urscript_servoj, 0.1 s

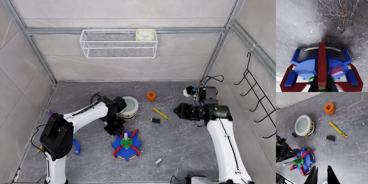R joints -4 69 71 -57 -28 7, 299 -252 250, 53 42 -74, 8 -89 -45, 18. L joints -37 114 89 -66 16 -83, 268 43 71, -20 -21 -96, 73 -69 0, 10. Camera -120 -51 885, 65 -1 -76, -2 -100 0
servoj([-0.0718, 1.2029, 1.2369, -0.9983, -0.4831, 0.1168]) # right
rq_move(204) # right
servoj([-0.6536, 1.9965, 1.5531, -1.1467, 0.2834, -1.4572]) # left
rq_move(227) # left

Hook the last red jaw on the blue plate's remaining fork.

servoj([-0.0023, 1.2703, 1.2289, -0.9045, -0.4079, 0.1529]) # right
rq_move(180) # right
servoj([-0.6522, 2.0053, 1.5556, -1.1476, 0.2770, -1.4558]) # left
rq_move(185) # left
